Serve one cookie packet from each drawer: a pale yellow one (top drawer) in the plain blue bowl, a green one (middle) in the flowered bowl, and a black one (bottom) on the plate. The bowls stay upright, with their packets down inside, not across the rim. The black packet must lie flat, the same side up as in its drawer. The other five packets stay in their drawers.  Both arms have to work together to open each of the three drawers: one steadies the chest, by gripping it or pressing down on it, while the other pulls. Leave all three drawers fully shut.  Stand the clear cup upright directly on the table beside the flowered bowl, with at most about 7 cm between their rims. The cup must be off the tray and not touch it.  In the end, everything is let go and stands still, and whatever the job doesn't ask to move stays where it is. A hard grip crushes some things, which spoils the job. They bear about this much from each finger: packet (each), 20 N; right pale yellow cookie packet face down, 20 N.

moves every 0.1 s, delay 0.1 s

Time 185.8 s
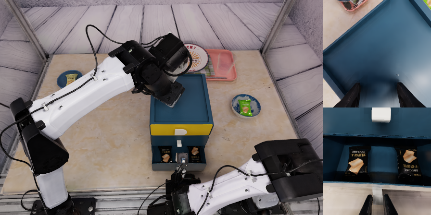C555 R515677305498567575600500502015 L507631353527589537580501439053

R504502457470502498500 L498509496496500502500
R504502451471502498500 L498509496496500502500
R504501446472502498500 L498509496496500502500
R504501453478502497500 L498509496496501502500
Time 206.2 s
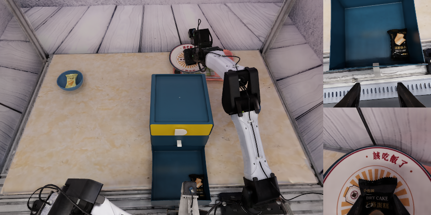C555 R537676451484565574598500521037 L515665275502581559600502494053

L501493500
R501499499 L501494500
R501499499 L501496500
R501499499
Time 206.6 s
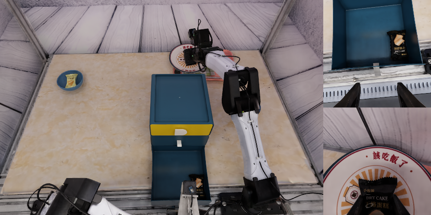C555 R537676451484565574598500521037 L515663275503581559600501494053

R500498499
R500498499
R500498499
R501498499
R501498500
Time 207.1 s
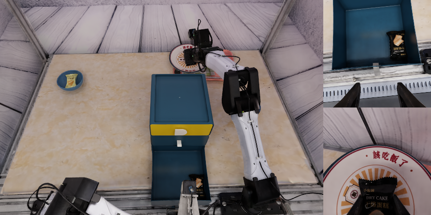C555 R537676451484565574598500521037 L515662275503581559600501494053

R501497500
R500497500
R500497500
R500497501
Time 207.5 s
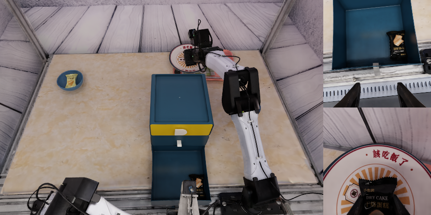C555 R537677451485566573598500521037 L515662275503581559600501494053

R500497501
R500496501
R500496502501500501539 L501509498500499500500
R500496502501500501539 L501516497501497500500
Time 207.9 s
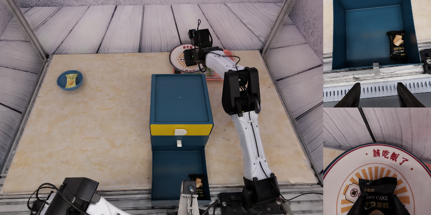C555 R537677450485567573598500521046 L515662275503581559600501494053

R499494503502500501521 L502522496502496500500
R498492505503500501500 L502528496503496501500
R499477505503500501500 L502532496503496501500
R499463505503500501500 L502531498503496501500
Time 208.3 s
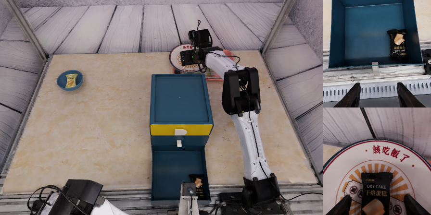C555 R537677450485568572598500521075 L516665275502581559600500497053

R503459497505502501500 L501528499503496501500
R508465486506504501500 L499528500504497501500
R515480472506505501511 L499527500504497502500
R519486469509506502511 L498525501504498502500
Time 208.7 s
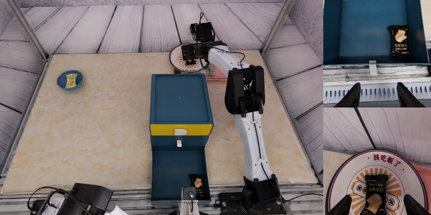C555 R538668447485566574598500520078 L517670274501580560600499500053

R519488476511506502506 L498522501503498502500
R521488478513507502500 L498518501503499501500
R522487478514508502500 L497516501503499502500
R523489472513508502500 L496515501503499503500
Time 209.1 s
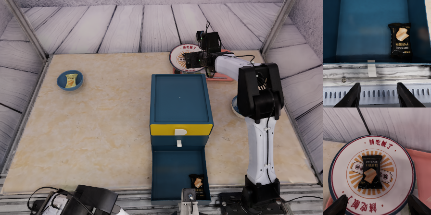C555 R543668434488564576599500516086 L517673274500580561600499501053

R517486483512506502500 L497515501503499503500
R519485484513506501500 L497514501503500503500
R523487481514507501500 L497514501503500503500
R524493477511507501500 L497511501502500502500
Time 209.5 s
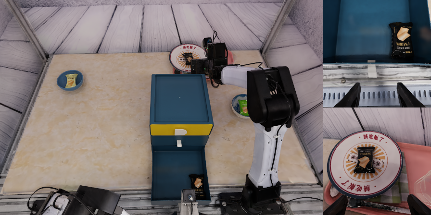C555 R549668425491558581599500512086 L517674274500579561600499502053

R529493480512508501500 L497507501
R533491484514508501500 L498503501
R540493486514507501500
R541494490514506501500
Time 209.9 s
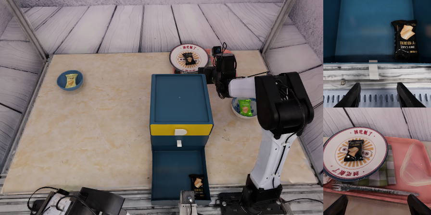C555 R557669416496552585600500505086 L516676274498578562600501502053

R537492495513505500500
R528491497512503500500
R515490499510500499500
R511490499509499499500
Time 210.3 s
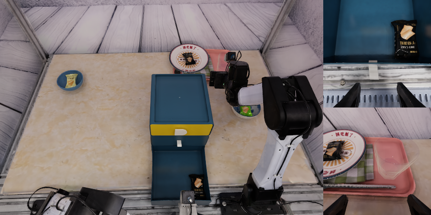C555 R570670414503545589600500497086 L516676274498578563600501502053

R510493498508499499500
R511496497506499499500
R511497497505499499500
R509498498505499499500
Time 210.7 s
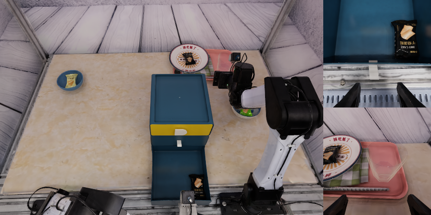C555 R574668413503541591600501496086 L516676274498578563600501502053

R508500497504499499500
R508502497504499499500
R508503497503499499500
R505504497
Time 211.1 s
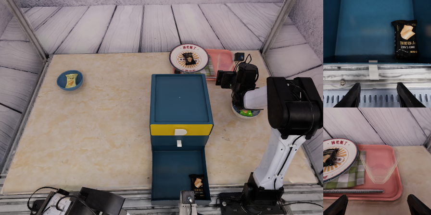C555 R577667413504537593600501496086 L516676274498578563600501502053

R502506497
R500507497
R499508496
R500508496
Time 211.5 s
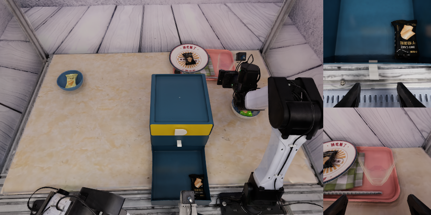C555 R578666414503536593600501496086 L516676274498578563600501502053

R500508496
R500507498
R500505499
R500505500
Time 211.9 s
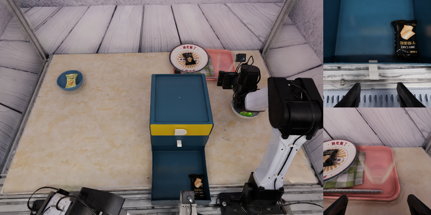C555 R578667413503535594600500497086 L516676274498578563600501502053

R500507499
R500507499
R500506499
R500503500
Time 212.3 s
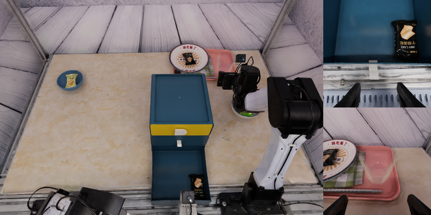C555 R578668413503535594600500497086 L516676274498578563600501502053

R501502500
hold
hold
hold
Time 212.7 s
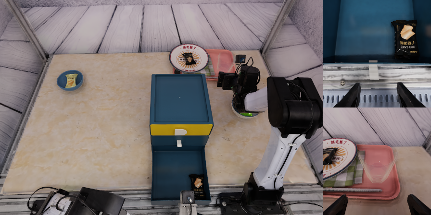C555 R578668413503536593600500497086 L516676274498578563600501502053

hold
R500505511 L500500513
R501511523 L500500525
R501513534 L502498537502500499500
R501509538 L506493547504500497500
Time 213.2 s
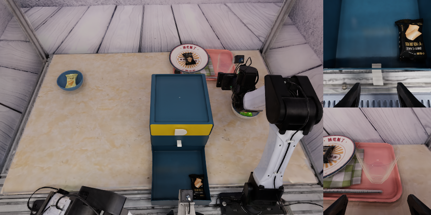C555 R578672416503537593600500497086 L514679277496578563600504501053

R501502528 L509490537505501496500
R501501528 L509490534507502496500
R500503530 L509490533509502496500
R500504533 L508490536510501496500
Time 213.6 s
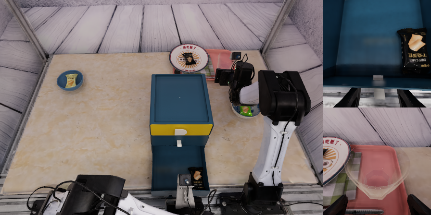C555 R579675426503536593600500497086 L514679288495576565600504502053

R500505530 L508489538511501496500
R499504524 L507489536513501496500
R499501521 L507489534515501496500
R499500513 L507489531515501496500
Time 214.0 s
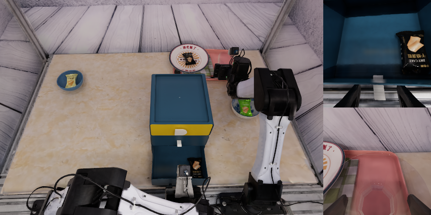C555 R579677435503535594600500497086 L514679297496569572600504502053

R499499507 L507489531515501496500
R498500503 L506491530515500496500
R498499503 L506491528515500497500
R498498504500500500495 L505492526514500497500
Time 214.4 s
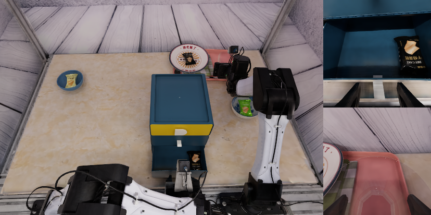C555 R579677437503536593600500497086 L515678303497561579600503501053

R498498504500500500495 L505495525513500498500
R499486503500501500493 L503497524512500499500
R500475501500501500493 L503498523512500500500
R500466501500501500493 L503499518509500500500
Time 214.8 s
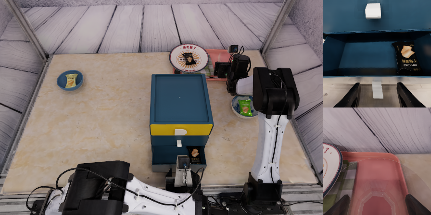C555 R579677437503537593600500497078 L515676308499553585600501501053

R500457501502501500493 L503500513507500500500
R500451501503501500495 L502500510505500500500
R500449503506500500495 L502501509504499500500
R500447505508500500506 L501501508504499500500
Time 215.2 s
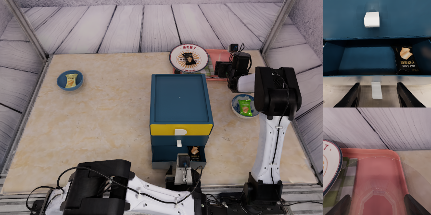C555 R579676436503543590600500497076 L515676310499550587600500500053

R500448505508501500500 L501501508504499500500
R501449505508501500500 L501501507
R501448505509501499500 L501501505
R500447505509501499500 L501501502
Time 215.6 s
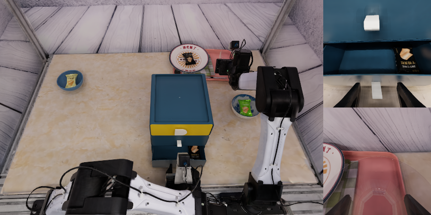C555 R579673436503544590600500497076 L515676312499547588600501501053

R500447505509501499500
R500448505510501500500
R500451505510500500500
R500454504510500500500
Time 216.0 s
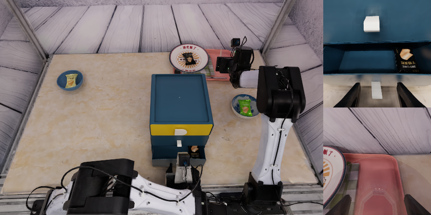C555 R579670437503544590600500497076 L515676313499546589600501501053

R500456504509501499500
R500456504509501499500
R500456505510501499500
R500454505510501500500
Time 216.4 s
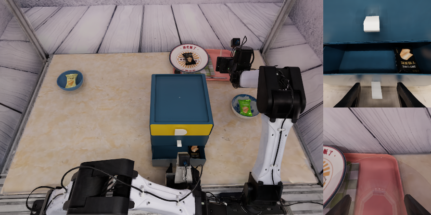C555 R579670436503544590600500497076 L515676313499546589600501501053

R500457505510500500500
R500467505508500500500
R499484503505500500500
hold
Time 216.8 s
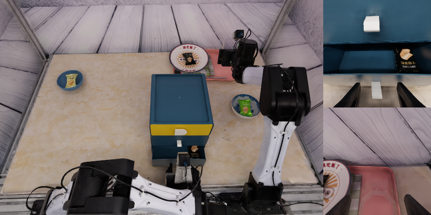C555 R579658438503536593600500497076 L515676313499546589600501501053

R499508499
R499509499
R500509499
R500509499
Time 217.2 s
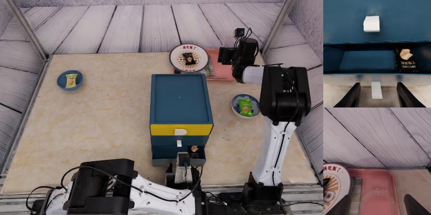C555 R579657438503534594600500497076 L516676313499546589600501501053

R500510498
R500510498
R500510498
R500509499
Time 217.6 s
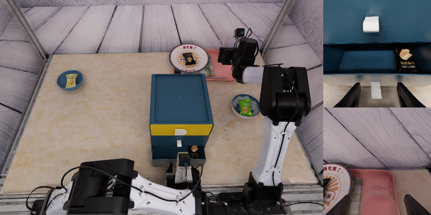C555 R579657438503534594600500497076 L516676313499546589600500501053

R500508499
R500507500
R500507500
R500506500
R500505500
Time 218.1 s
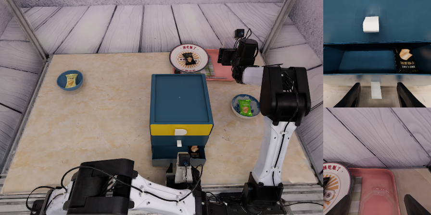C555 R579658438503535594600500497076 L516676313499546589600500501053

R500503500
hold
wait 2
R506499486 L500500513506501500500
R512497473 L499500527513502500500
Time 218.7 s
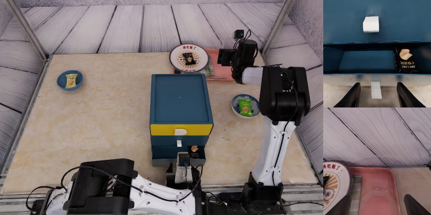C555 R579659438503536593600500497076 L516676313499547589600500501053

R512494474 L498500527514502501500
R517472473504500499500 L497497526513501501500
R519454473509500499500 L501493521511501500500
R520452465510499498500 L500494519511501500500
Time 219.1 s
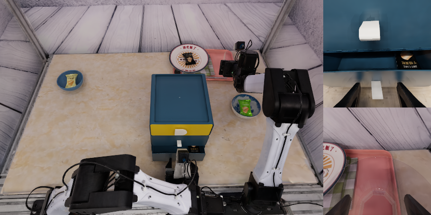C555 R582668428504544590600501495076 L516678318500540592600501500053

R514458476509498498500 L498494516509501500500
R514465476508498498500 L498494516508500500500
R513471473507497498500 L498493516506500500500
R515474463506497498500 L498492518505500499500
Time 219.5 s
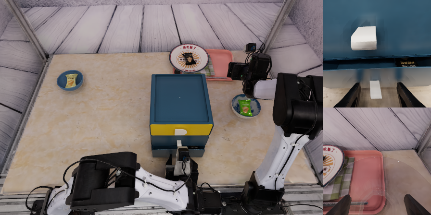C555 R588663418505541591600502494076 L516678322501536593600501498053

R514471474506498497500 L497492515505500499500
R513469475508497497500 L497489510505500499500
R512471472507496497500 L499486506505500498500
R513477462506496497500 L499485505505499498500
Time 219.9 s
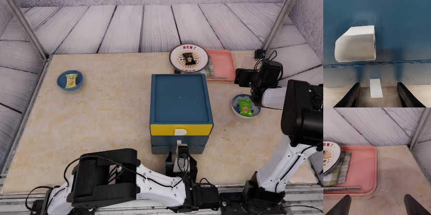C555 R593662408505541591600503493076 L516680325501536593600503498053

R512477473506497497500 L498486505504499498500
R512477474506497497500 L498486505504499498500
R511478472506496497500 L497487505504499498500
R512480463505495497500 L498489504503499498500
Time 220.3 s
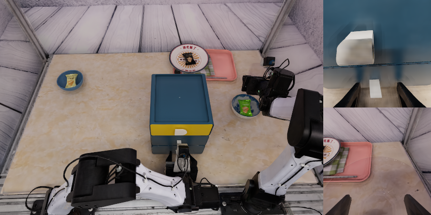C555 R598661397505540591600503493076 L516679325501534594600502498053

R511479473506496497500 L498493503
R509480473505496497500 L499497495
R509484470504495497500 L499499487
R510486461504495497500 L499499481
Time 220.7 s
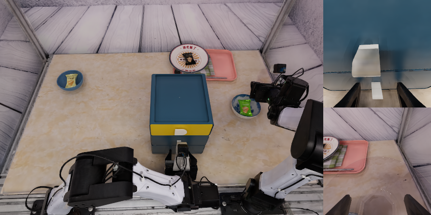C555 R603659387505539592600503493076 L515677326501532595600501499053

R509487471503496497500 L501500483
R506489471502495497500 L501504480
R505492468502494498500 L498507480498502502500
R509494459501494499500 L498509478497502503500
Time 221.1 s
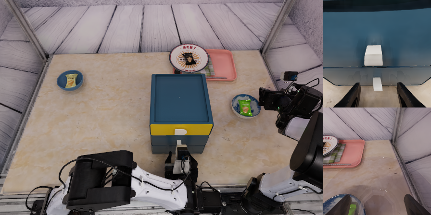C555 R609657378506537593600502493076 L515674322501531595600499499053

R505493469501495498500 L499510481497502503500
R502497472501493498500 L499509482496502503500
R500503469501492499500 L499508482495502503500
R504507465500493500500 L499508481494503503500
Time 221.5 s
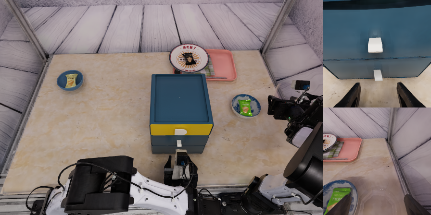C555 R614657367507536593600502492076 L515673318503531595600499497053

R501517472501494499500 L500502481492505502500
R494525482502492498500 L500497482490506502500
R491521490502493498500 L499498486490505502500
R493524496502494498500 L501498487489506502500
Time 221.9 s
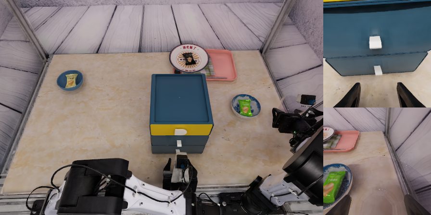C555 R617665358505538592600504493076 L515671315506532594600499494053

R498521501504495495500 L501501487488507504500
R499522501504496495500 L500502487488508505500
R498518501504496496500 L502499487488508504500
R500506502506496494500 L503500488488508503500
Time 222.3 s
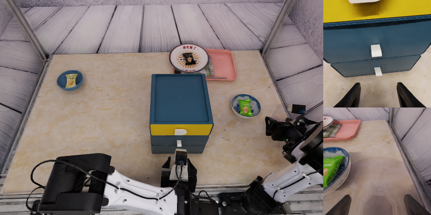C555 R615677357502540592600506495076 L514666314510538592599499489053

R501506502505497495500 L503502488488508504500
R499505499503498497500 L502507489490506504500
R497505497 L503510489492505503500
R496506495 L503513490493503503500
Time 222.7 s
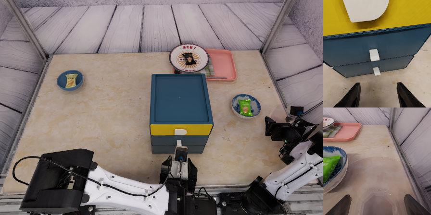C555 R616677359503534594600500497076 L514663313515542589599499484053

R496506495 L502513491494503503500
R496506495498499502514 L502512491494503502500
R496506495498499502511 L502512491494503502500
R496506496498499502507 L502511493495502501500
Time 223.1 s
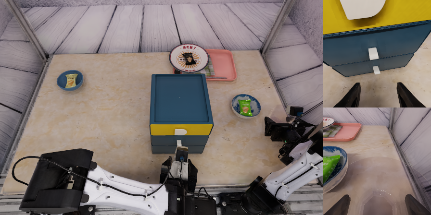C555 R616678358503533594600500497082 L515664312515544589599500483053

R496504498498498502500 L502508494496501501500
R497503499 L501505496
R498501499 L501504498
L500502499
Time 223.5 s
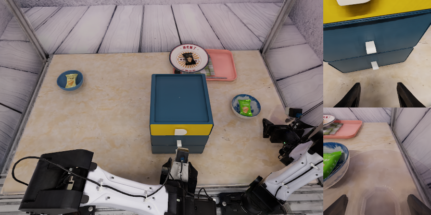C555 R615679357502536593600502498086 L515666311516548586598500482053

R501497501
R501493490
R501489478
R500486467
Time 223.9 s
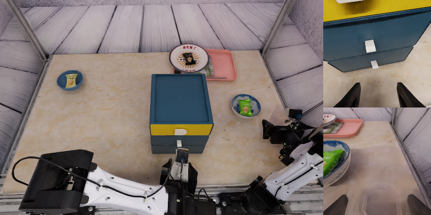C555 R616679356502536593600502497086 L515666311516548586598500481053

R495487464
R490495476500497501500
R487494482499496503500 L502498501
R486492485498496504500 L502498501
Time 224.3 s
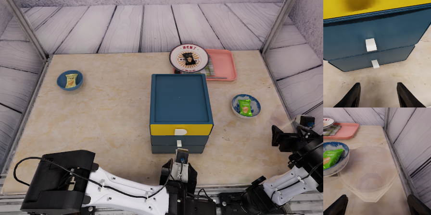C555 R618674346505534594600499495086 L515666311515548586598501482053

R490486485499497503500
R492490490499498503500
R493492495499498504500
R494492497499498504500
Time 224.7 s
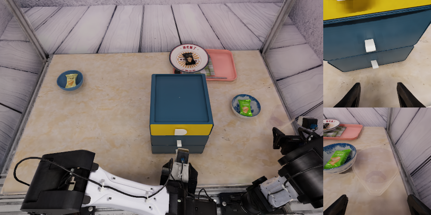C555 R616670342504534594600499496086 L515666311515548586598501482053

R498488497
R500487498
R499489498
R499489498
